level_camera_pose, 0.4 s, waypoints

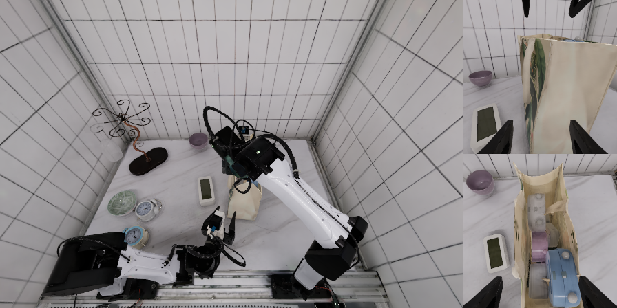R 41 487 374, 7 77 64, 100 -3 -8, 78. L -18 608 250, 33 1 95, 95 -2 -33, 55. Camera 800, 0 76 65, 100 0 0
R510622344507577564600497492078 L495652312533501595595498467055

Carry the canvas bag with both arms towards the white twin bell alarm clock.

R512623343502582558600502493063 L483650311525511596597494475063
